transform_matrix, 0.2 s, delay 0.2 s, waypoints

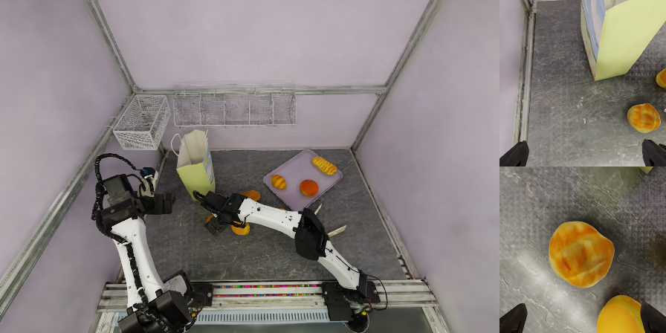R 256 183 88, 25 27 -93, 74 -67 0, 96. L 264 387 267, 66 -3 -75, -6 -100 -1, 96. Camera -114 68 900, 64 -1 -77, -2 -100 0
right matrix: 0.627 0.739 0.246 0.256 0.689 -0.674 0.266 0.183 0.362 0.003 -0.932 0.088; gripper: 0.096
left matrix: 0.746 -0.056 0.664 0.264 -0.046 -0.998 -0.032 0.387 0.664 -0.006 -0.747 0.267; gripper: 0.096

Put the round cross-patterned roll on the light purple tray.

right matrix: 0.631 0.736 0.247 0.266 0.683 -0.677 0.272 0.193 0.368 -0.003 -0.930 0.068; gripper: 0.097
left matrix: 0.746 -0.054 0.664 0.265 -0.043 -0.999 -0.033 0.387 0.664 -0.004 -0.747 0.267; gripper: 0.097
